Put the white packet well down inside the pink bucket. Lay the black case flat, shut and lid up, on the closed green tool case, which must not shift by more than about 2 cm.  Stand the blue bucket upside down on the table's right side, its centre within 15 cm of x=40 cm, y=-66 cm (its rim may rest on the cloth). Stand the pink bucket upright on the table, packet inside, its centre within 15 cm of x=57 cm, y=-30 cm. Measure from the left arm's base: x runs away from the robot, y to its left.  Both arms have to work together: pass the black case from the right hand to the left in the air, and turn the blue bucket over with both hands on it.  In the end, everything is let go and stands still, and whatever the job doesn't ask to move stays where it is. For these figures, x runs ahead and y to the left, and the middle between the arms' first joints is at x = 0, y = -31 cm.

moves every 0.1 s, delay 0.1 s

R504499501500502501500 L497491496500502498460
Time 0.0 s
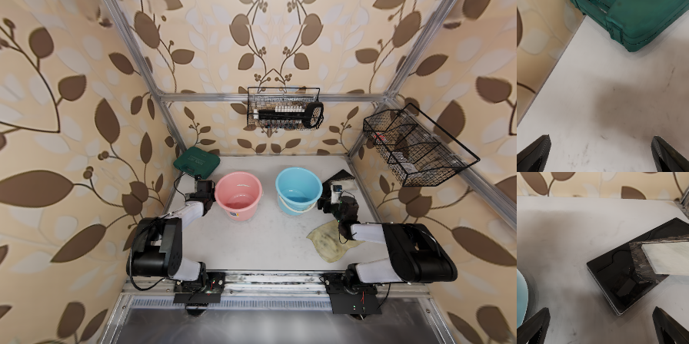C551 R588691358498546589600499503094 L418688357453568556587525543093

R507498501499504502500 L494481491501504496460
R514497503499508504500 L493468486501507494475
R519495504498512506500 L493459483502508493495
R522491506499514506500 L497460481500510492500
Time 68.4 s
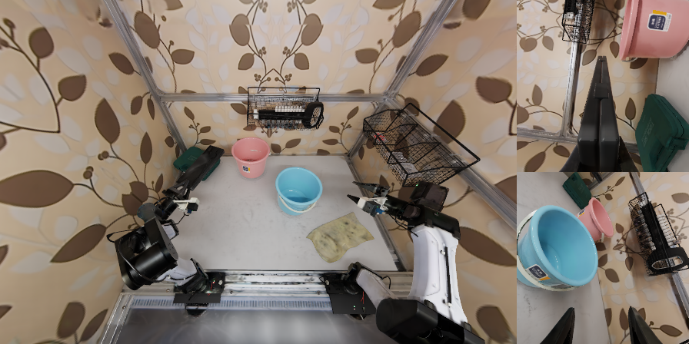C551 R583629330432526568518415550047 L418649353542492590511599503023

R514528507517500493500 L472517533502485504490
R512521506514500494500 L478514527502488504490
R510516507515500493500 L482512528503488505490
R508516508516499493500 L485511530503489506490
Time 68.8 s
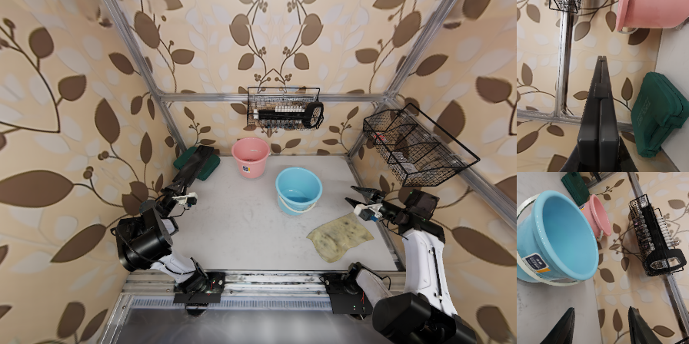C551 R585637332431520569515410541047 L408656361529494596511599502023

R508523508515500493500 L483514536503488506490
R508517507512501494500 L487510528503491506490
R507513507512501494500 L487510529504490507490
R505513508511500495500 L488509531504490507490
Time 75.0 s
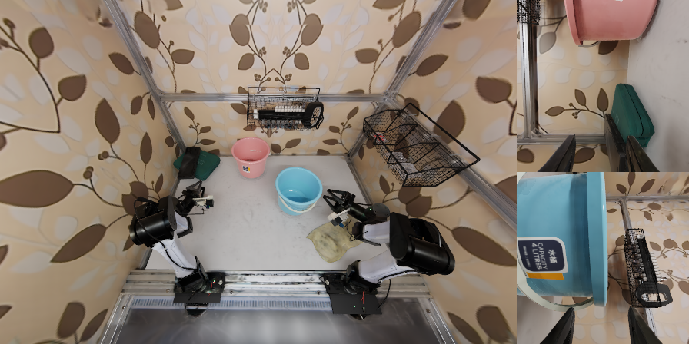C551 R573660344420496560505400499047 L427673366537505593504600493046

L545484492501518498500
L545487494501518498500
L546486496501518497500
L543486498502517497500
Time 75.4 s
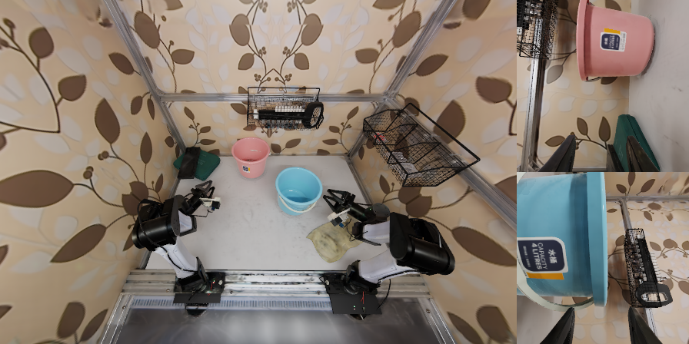C551 R573660344420496560505400499047 L442671364554504584505600492046

L543485500503517498500
L542484503504517498500
L540486503504517498500
L541488503503517497500
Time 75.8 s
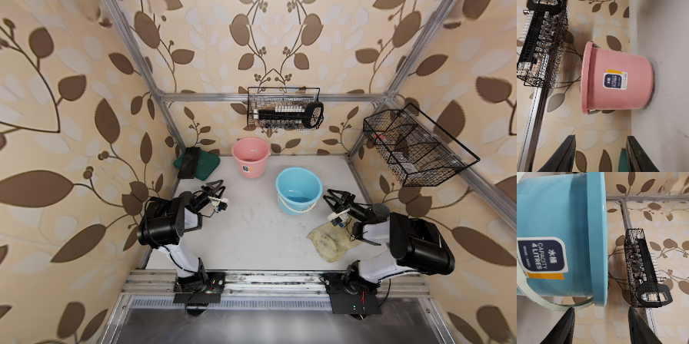C551 R573660344420496560505400499047 L456668364569502572506600492046

L542488502503517497500
L541487502503516497500
L541487502503517497500
L542487502503517497500
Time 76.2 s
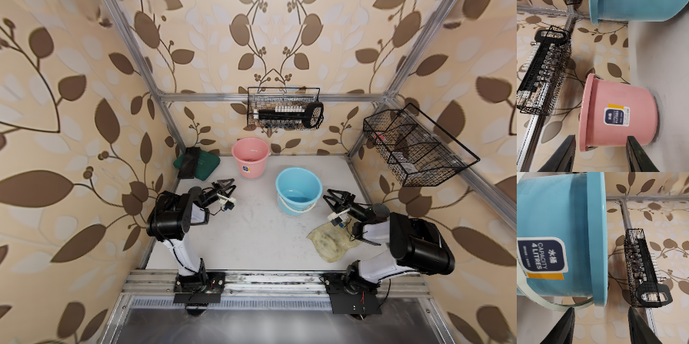C551 R573660344420496560505400499047 L470667364581499559507599492046

L540487502503516498500
L541487501503517497500
L542488501503517497500
L540490502502516497500
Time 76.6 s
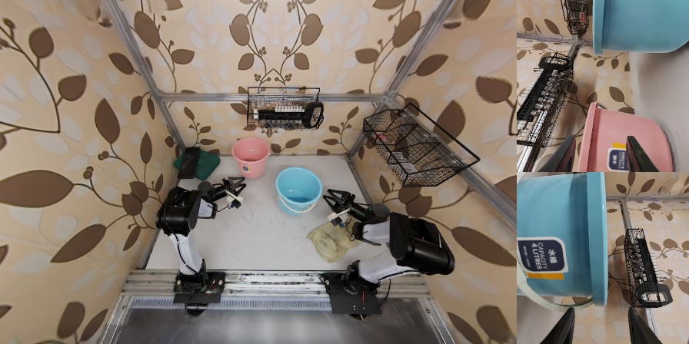C551 R573660344420496560505400499047 L483665365590496543508599493046

L541490501502517497500
L542489501503517497500
L540490502503516498500
L536491502502514498500
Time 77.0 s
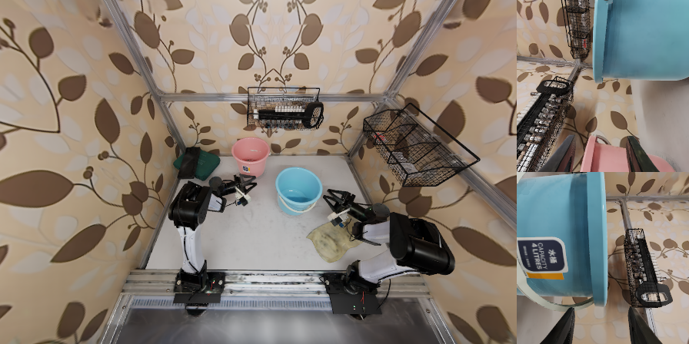C551 R573660344420496560505400499047 L497664365597493525509599493046

L530491502502512498500
L525493503501510498500
L521494502501508499500
L517494502500507499500
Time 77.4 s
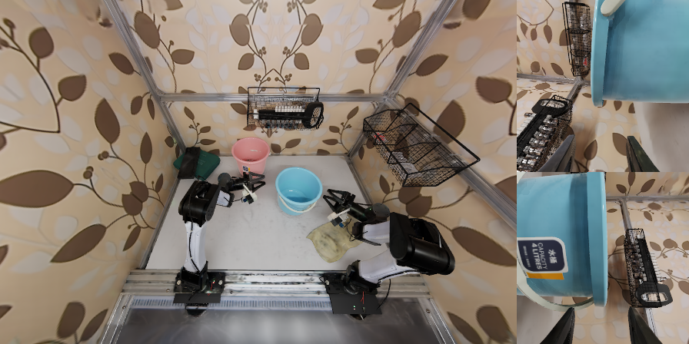C551 R573660344420496560505400499047 L506663366599491513510599494046

L514494502501506499500
L512495503500504499500
L511496502500504499500
L512495502500504499500
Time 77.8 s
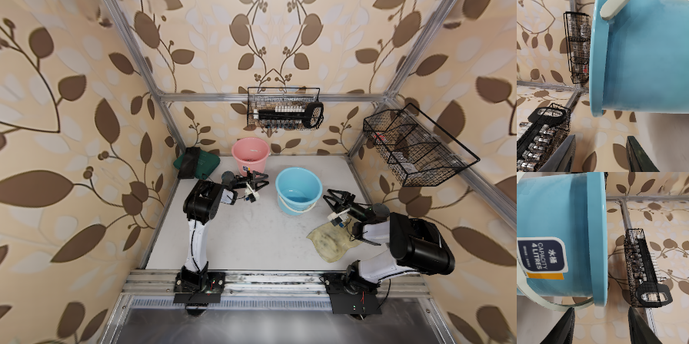C551 R573660344420496560505400499047 L510663366599490507510599493046

L512494503501504499500
L510494502501503499500
L507495502
L504495502
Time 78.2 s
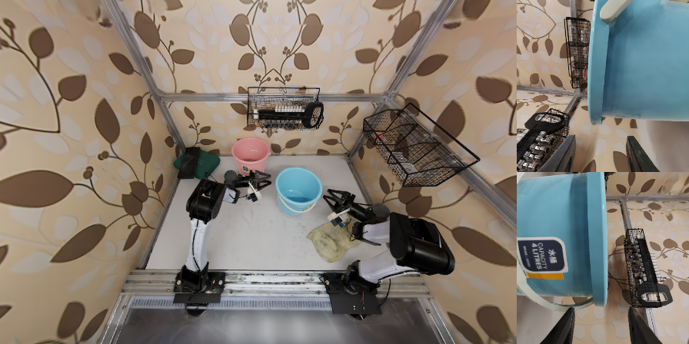C551 R573660344420496560505400499047 L512662366599490503510599493046

L503496503
L503495503
L503495503
L502496502
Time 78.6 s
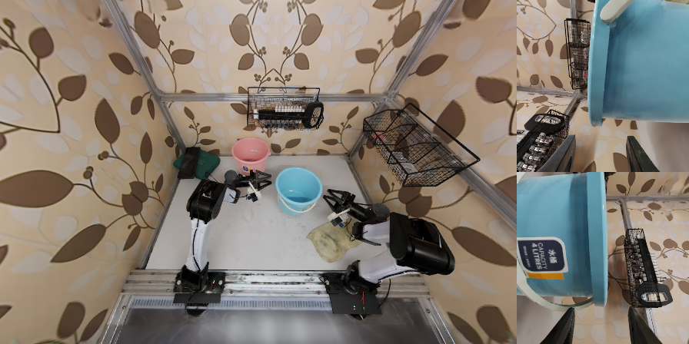C551 R573660344420496560505400499047 L512662366599490503510599494046

L501498502
L500499502
hold
hold
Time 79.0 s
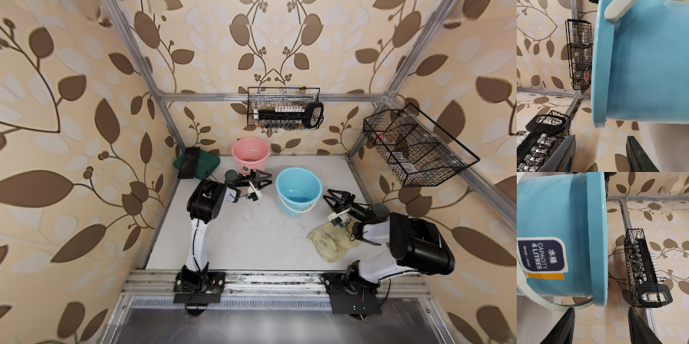C551 R573660344420496560505400499047 L513661366599489502511599494046

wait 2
R499500501 L502500501
R497500502 L504500501
R494500505 L509500500
R490500508 L513499500
R488500510 L515499500
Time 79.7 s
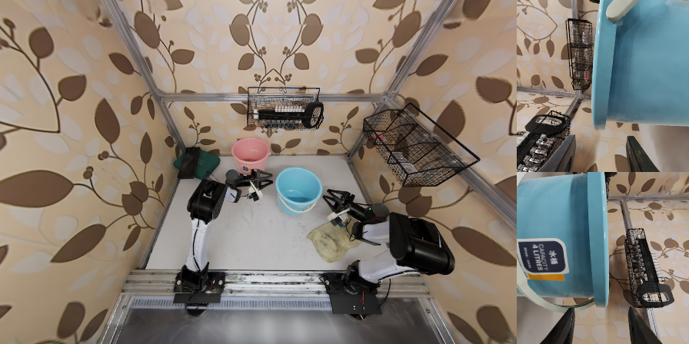C551 R572660345420496560506400501047 L515661366599489502511599493046

R489499511 L514499501
R493498512501503499500 L511500502
R496497510502503499500 L507500502
R496497509502502499500 L506500502
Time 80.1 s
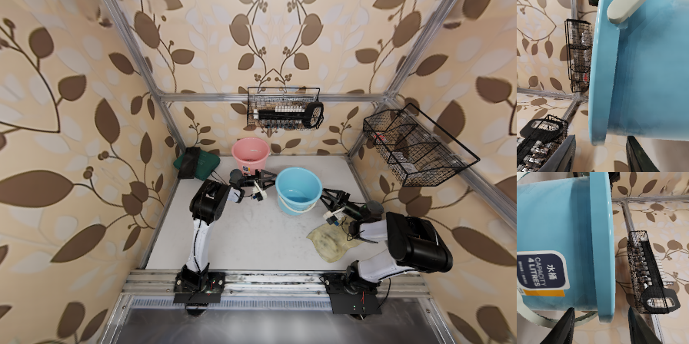C551 R569662346420497560506400503047 L519661365599489502511599492046

R495496509503502499500 L507500502
R493495509503501499500 L508499501
R495496508503501499500 L507499501
R497496508503502499500 L505500501
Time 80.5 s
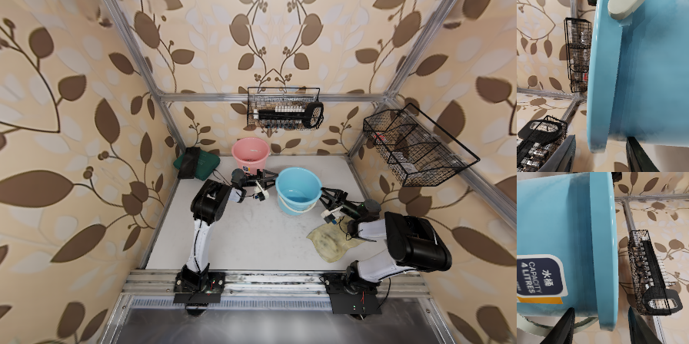C551 R567661348420497560506400502047 L521661366599489503511599492046

R497497507502501499500 L504500500
R497496506 L504500499
R497496504 L504500498
R497496503503500499495 L504500497502501500495
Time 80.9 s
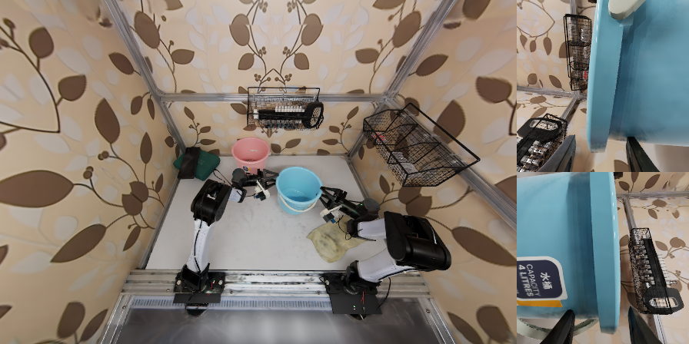C551 R567662349421497561506400503047 L521661367599489504511599492046

R497496503503500499495 L504500497502501500495
R497496502503500499493 L504500497502501500493
R497495502503499499493 L503499497501501500493
R497496501503499499493 L503499496501502500493
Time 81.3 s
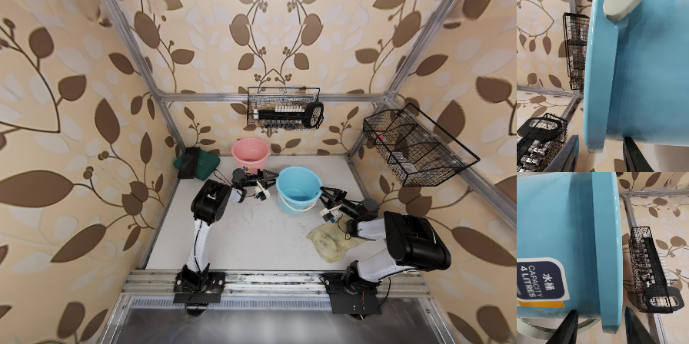C551 R567662350422497562505400502038 L521661367599489505511599493037

R497496500502499499493 L503499496501502500493
R497498499501499500493 L503499496501502500493
R497498498501498500493 L503499496501502500493
R497498498501498500493 L502499495501502500493
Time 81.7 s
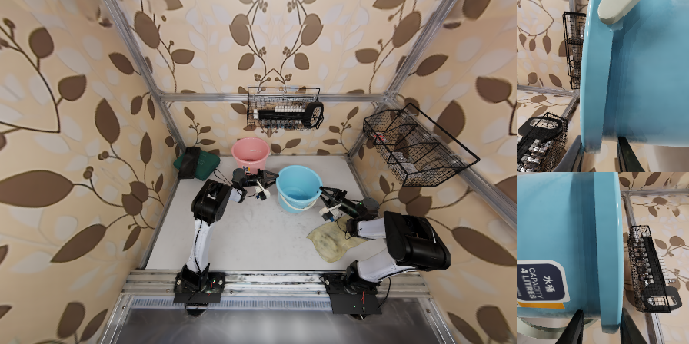C551 R567661350422497563505400501028 L521661367599489506511599493028

R497498498501498500493 L502499495500502500493
R497498497501498500493 L502499495500502500493
R498499497500498500493 L502500494500502500493
R498500497500498500493 L502501494500503501493
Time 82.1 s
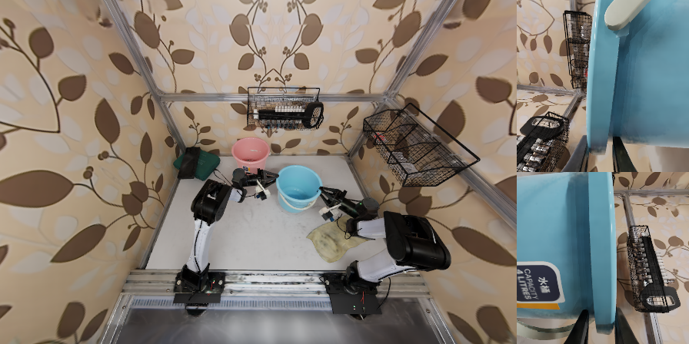C551 R567660350423496563505400499019 L521660368599488506512599495018

R498501497499498500493 L503502494499503501493
R498502497499498500494 L503503494498503501493
R498502497499498500495 L503503494498503501495
R498502497499498500495 L503503495498503501495
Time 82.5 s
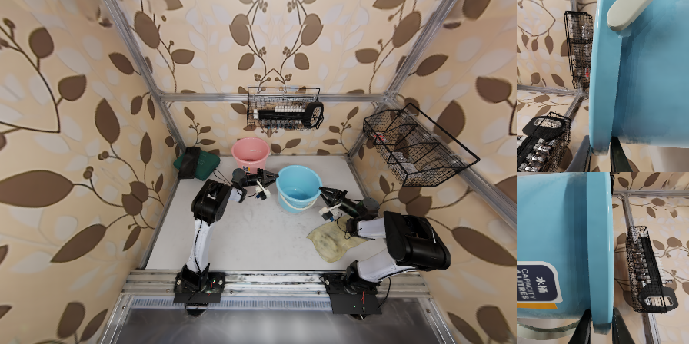C551 R567660350422496563505400499016 L521660368599488506512599495016

R498502497499498500506 L503503494498503501506
R498502497 L503503494498503501500
R498502497 L503503494498503501500
R498502497 L503503495498503501500
R498502497 L503503494498503501500
R498502497 L503503494498503501500
R498502497 L503503494498503501500
R498502497 L503503494498503501500
R498498498498498502500 L503499495497504501500
R497495498498497503500 L504496495496505501500
R498486498496496506500 L505487495494508501500
R499477498494495509500 L506478495491510501500
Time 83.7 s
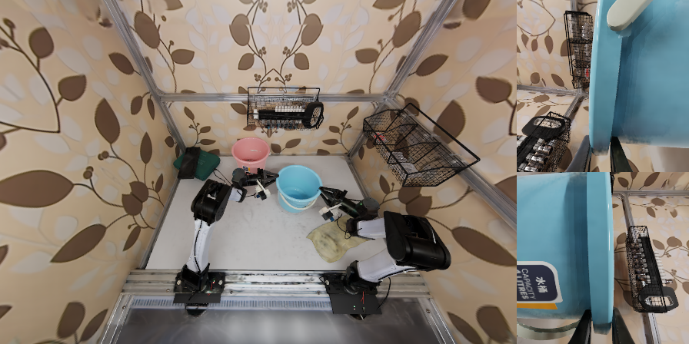C551 R567660351422495563506400500016 L521659368599489506512599494016

R499471498493494512500 L506472495488512500500
R500467497492493513500 L507469493487513500500
R500472497490493514500 L507474492485513501500
R500476496489493514500 L507481491482512501500
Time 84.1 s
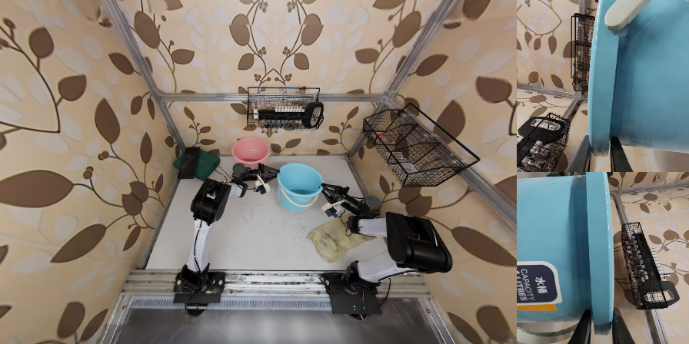C551 R568654352421492561517402508016 L523652370599488499512598484017

R501483496487493514500 L508489491480511502500
R502487497485493514500 L508494492478510503500
R503491499483494515500 L510499493475509504500
R504495501480494516500 L511502494473508505500
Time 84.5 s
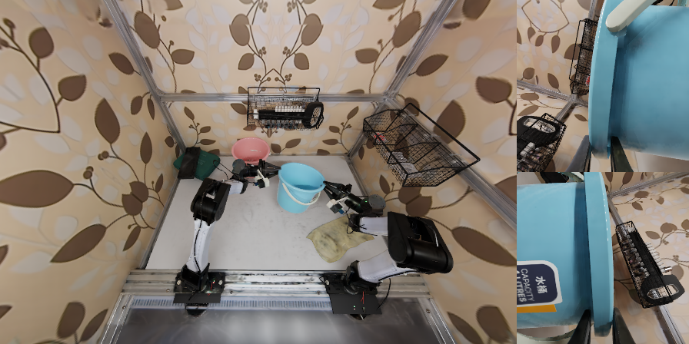C551 R569650351419489558528406521017 L523648370599488494509594467017

R506497503477495516500 L512505495470507505500
R508497504476496516500 L514505496469506506500
R508497504475496516500 L515505496468505506500
R509499505474497517500 L515505496467505506500
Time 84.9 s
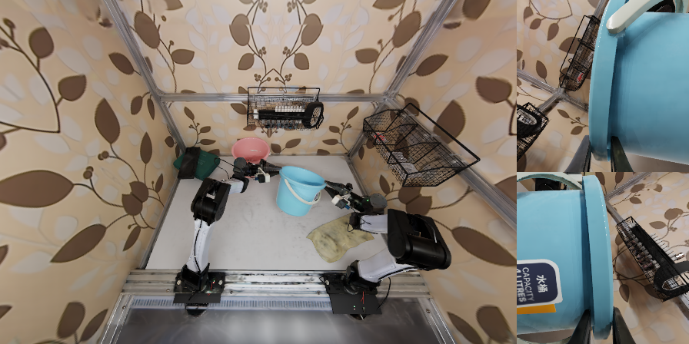C551 R570651352417490555538418542017 L524650370599490493504583444017

R509500507473498517500 L515505497467504506500
R510500508473499517500 L516503497467503505500
R511500509474499517500 L516502497468503505500
R512502509474500517500 L517502497468502504500
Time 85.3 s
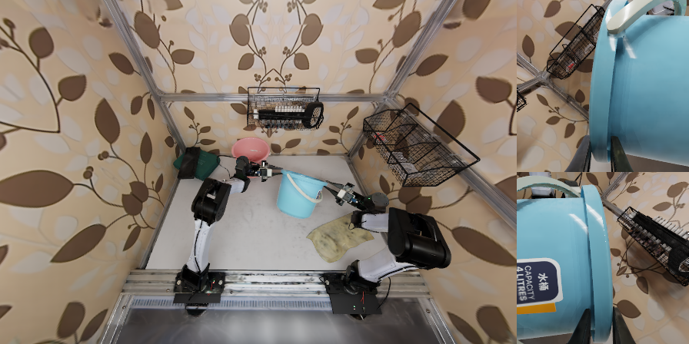C551 R572652352416492554546436562017 L526652371600493494499563423017

R512505510474501517500 L517502497469502504500
R513505509474502517500 L518503497470502504500
R513507510474503517500 L519504498470501503500
R514509511474503516500 L519506499470501503500
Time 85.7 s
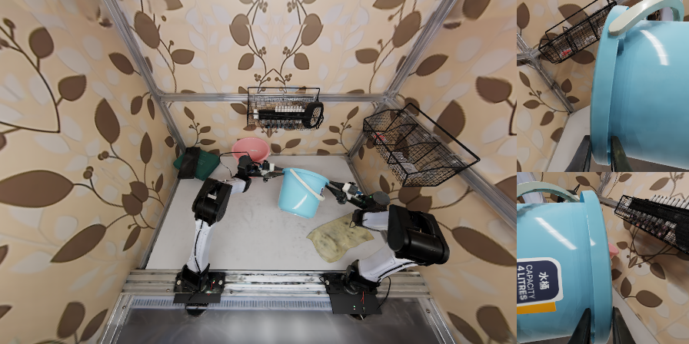C551 R574653354416493554552459575017 L528654371600496494497540408017

R514512512473504516500 L519510500469500503500
R514514512473504516500 L520512501469500504500
R514515512473504516500 L520513501469499504500
R515515512473505516500 L520513500469499503500
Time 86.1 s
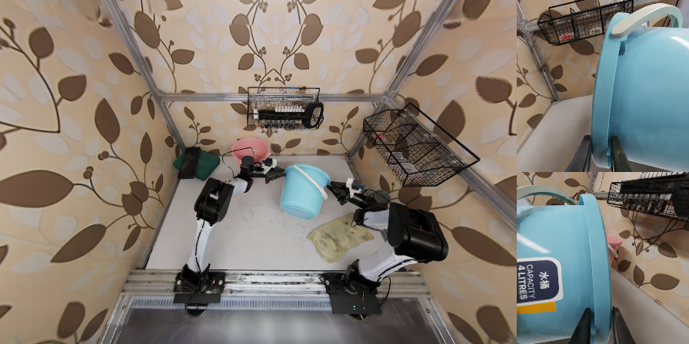C551 R577657355417495556556485582017 L531658373600498496496513401017

R515515512473505516500 L520512500470498503500
R514515512473505516500 L520512500470498503500
R514515512473504515500 L520510501471498502500
R514516512473504515500 L520509501472497502500
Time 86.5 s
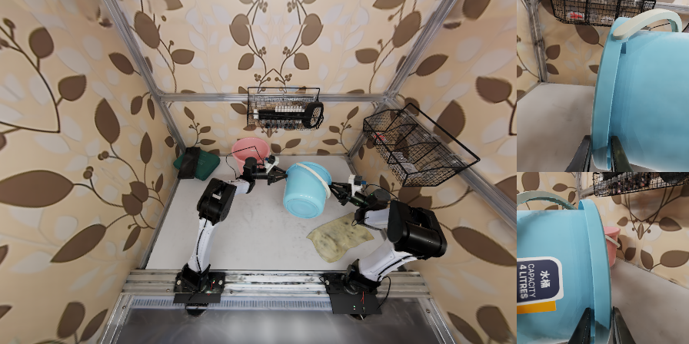C551 R580661357418498558557512581017 L533663374600501499499483401017

R514517511472504515500 L520509501472497502500
R513519509472504515500 L520509501472497502500
R513520509472504515500 L520509501473496502500
R512520508472504515500 L519508502473496502500
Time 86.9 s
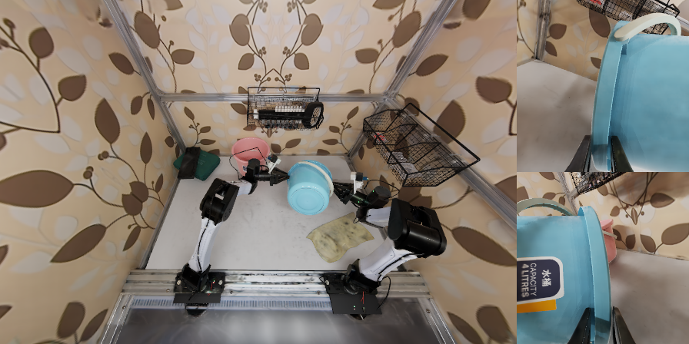C551 R584665360420501560556538574017 L537668375600504501503456410017

R512521508472504515500 L519508502474495502500
R512521507472504514500 L519508503474495502500
R511522506472504514500 L518509503475494502500
R510523506471504514500 L518509503475494502500
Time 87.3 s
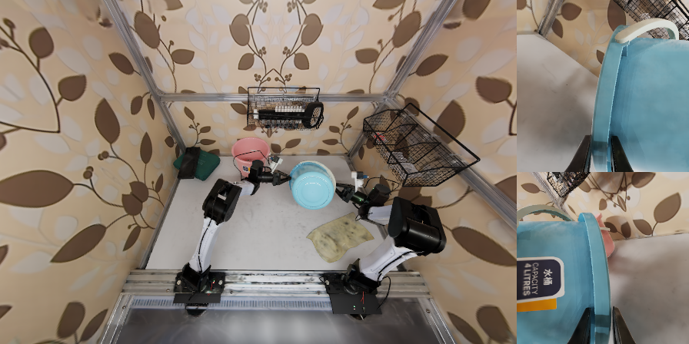C551 R588669362421506561552560561017 L540672376600508504509434426017

R510525505471505514500 L517510503475493502500
R509526504471505513500 L517511504475492503500
R509526503470506513500 L517511504475491503500
R509525502470506512500 L517510505476490503500
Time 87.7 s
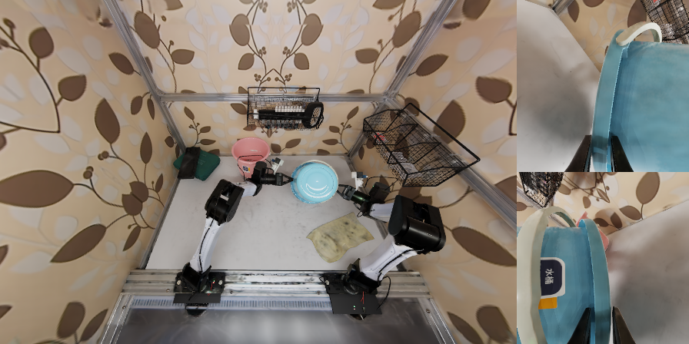C551 R591675365423512563547578542017 L543678376599515507516416448017

R509526502470507512509 L517510506476489503508
R508527501470507511500 L517511507476488504500
R507529499470507511500 L516513508477488504500
R505529498470506510500 L514514508478488505500
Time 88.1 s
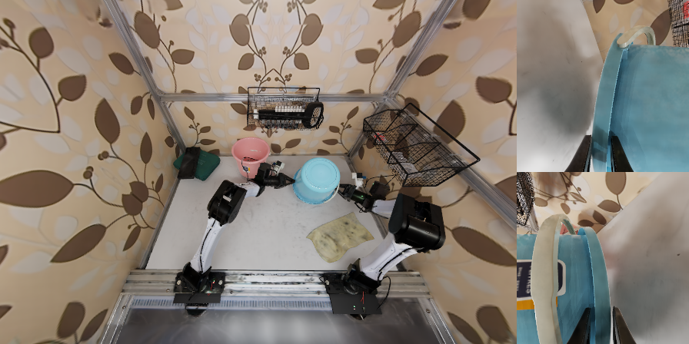C551 R595680368428522565542589517018 L546683376597523511525407474017

R503528496474505509500 L513514508482489504500
R502527495477503508500 L512514507486491503500
R499526493484502507500 L510513506493493501500
R498525493489500506500 L509512506498496500500
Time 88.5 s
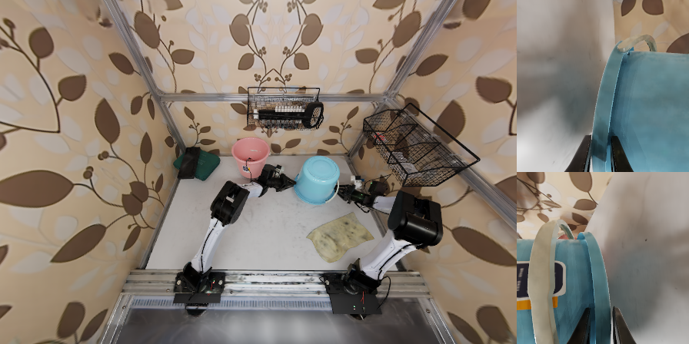C551 R598688369430533564539592495017 L548690377594531515532405496017

R497522493494499505500 L508509505502498499500
R496518493496498505500 L507505506504499498500
R496512494499498504500 L507500506505499497500
R496508494500497504500 L507496506507499496500
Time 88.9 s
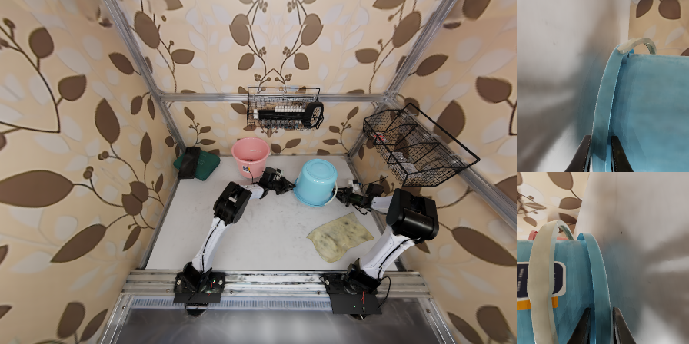C551 R598695368431536563537592489017 L548697377593534514534406501017

R496507494501497503500 L507495506507500496500
R496508494501497504500 L507496506507500496500
R496507494501497504500 L507495506507500496500
R496506494502497503500 L507493505508500496500
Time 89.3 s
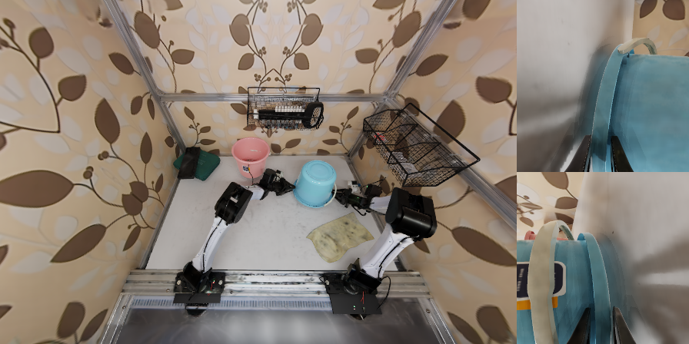C551 R598697368431536563537592488017 L549699377593534515534406501017

R496505494501497503500 L507494505508500496500
R495505493501497504500 L506493504507500496500
R495504492500497504500 L506494504507500496500
R495504492500497504500 L506494504507500497500
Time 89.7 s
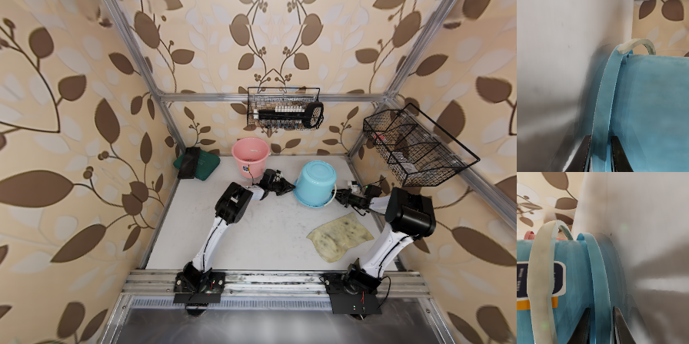C551 R599698369431535563538592490017 L549699378593533516533406501017

R494503492500497504500 L506494503507501497500
R494503492500497504500 L506494503506501497500
R494503492500497504500 L506494503506501497500
R495502492500498503500 L506494503506501497500
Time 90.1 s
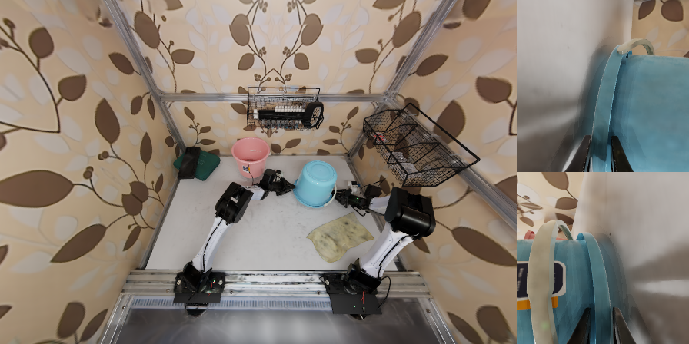C551 R599698369431535563537592490017 L549699378593533516533406500017

R495501494500498503500 L506494503506501497500
R495499496500498502500 L506494503506501497500
R495499497 L505494503506501497500
R495499497 L505495503506501497500
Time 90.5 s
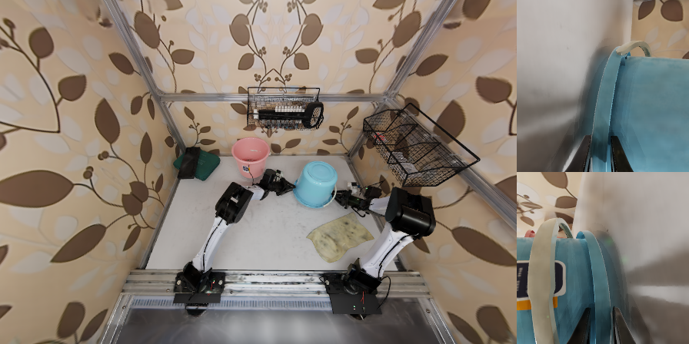C551 R599699368430534563536593489017 L549699378593533516533406500017

R496499496500498501515 L505495503506501498515
R496499496499498500515 L504495503506501499515
R497500496497498499510 L502497502505501501510
R496499496496497497500 L501498501505502503500
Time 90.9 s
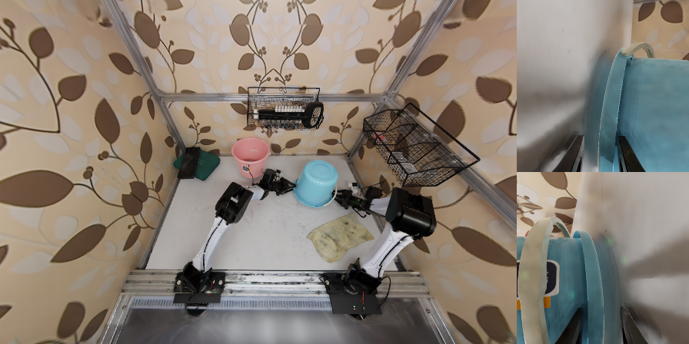C551 R599699367430535563536593489031 L549699379593533517534406501031

R499498496495498495500 L499499500504502505500
R501496497496498494500 L497499499504502507500
R505492494497499494500 L491495497504502506500
R510489491497500494500 L485492497504501505500
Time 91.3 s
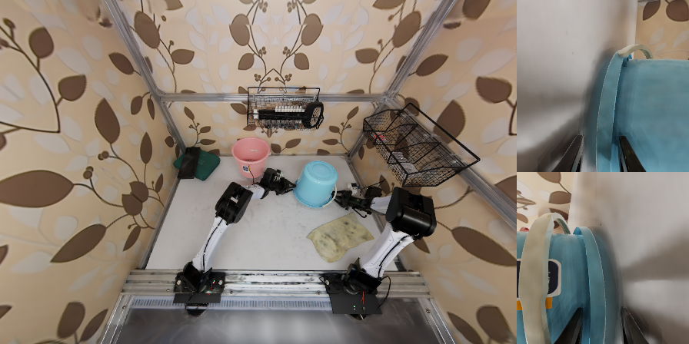C551 R599700366429538559538592487032 L549700378592537515538407499031

R515484488498501495500 L478487497503500503500
R520480487499502495500 L473482498503500502500
R522472484501502494500 L470473498503499501500
R522466481502503494500 L467464500504498500500
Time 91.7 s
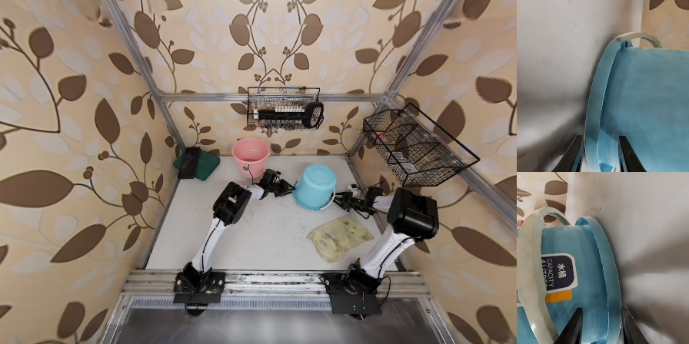C551 R600698361428540556538591484032 L546700372590541511541409500031

R517461479502502495500 L467455500506497498500
R512460477502502496500 L466450503507497498500
R510469480501502496500 L469457507507496498500
R509477483500502496500 L472466510506496498500
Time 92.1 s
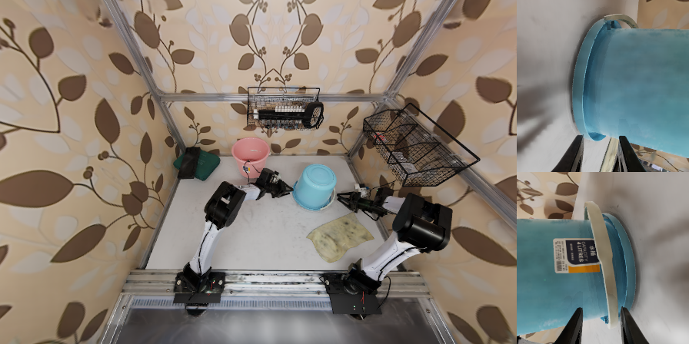C551 R602687355429540558540591487032 L541689367591541510541409499031

R508487489499502497500 L477479511505496499500
R508492492498502497500 L480487512504496500500
R509493496499502497500 L481489514504496500500
R510493498500503496500 L482487515505496499500
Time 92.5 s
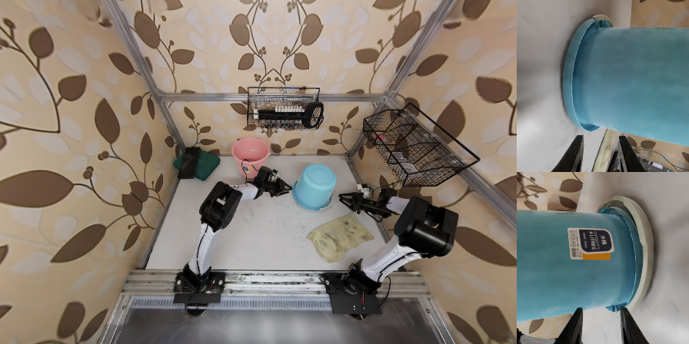C551 R601686353428540556539591486032 L540688366591541510541409500032

R511493499500503496500 L482486516506496499500
R512493500501503495500 L483486516506496499500
R510493500501503496500 L485486515505496498500
R508495501501502496500 L492488510504498499500
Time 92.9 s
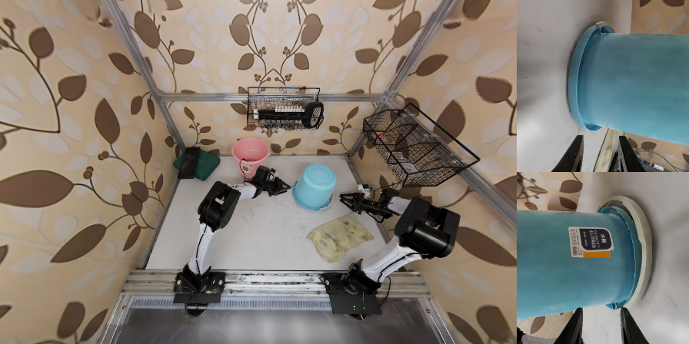C551 R603684352429540558540591486032 L536686369590540514541409499032

R505499501500501497500 L498494504503499499500
R503502500 L502498500
R501503500
R500503499
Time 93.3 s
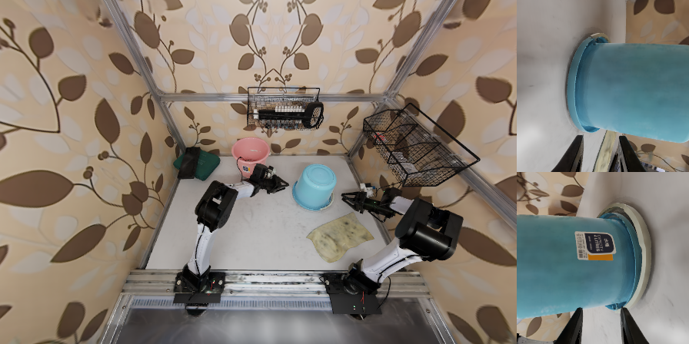C551 R604683353430541558542590486032 L535684370591539515540408497032

R500502500
hold
hold
hold
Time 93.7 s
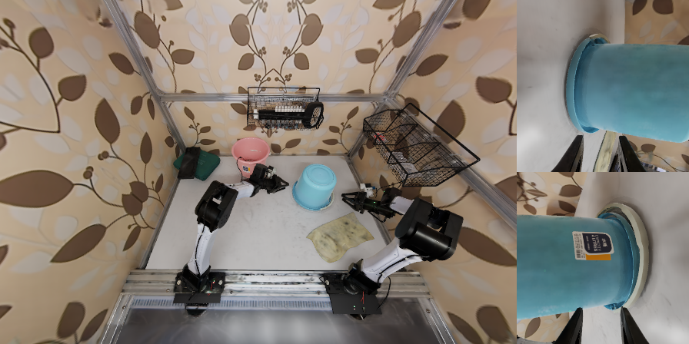C551 R604683353431542558542590486032 L535684371591539515540408496032

hold
hold
hold
hold
